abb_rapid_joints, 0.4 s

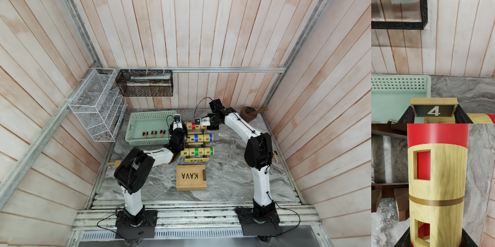R joints 21 127 114 -49 -6 -74, 501 -92 130, 40 28 -87, 90 4 43, 46. L joints -35 106 56 43 -38 -5, 469 98 207, 100 4 -9, 4 -100 1, 43. Camera -118 62 904, 63 -1 -77, -2 -100 0
T_ROB_R: MoveAbsJ [21.2,126.6,114.4,-49.2,-6.0,-73.7], vmax, fine, tool0;
T_ROB_R: g_MoveTo 45.7;
T_ROB_L: MoveAbsJ [-34.9,105.9,56.3,43.4,-37.9,-5.0], vmax, fine, tool0;
T_ROB_L: g_MoveTo 43.0;

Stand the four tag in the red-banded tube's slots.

T_ROB_R: MoveAbsJ [21.1,127.2,115.5,-50.4,-6.0,-73.4], vmax, fine, tool0;
T_ROB_R: g_MoveTo 33.8;
T_ROB_L: MoveAbsJ [-34.4,108.5,56.9,40.1,-36.7,-4.8], vmax, fine, tool0;
T_ROB_L: g_MoveTo 31.5;
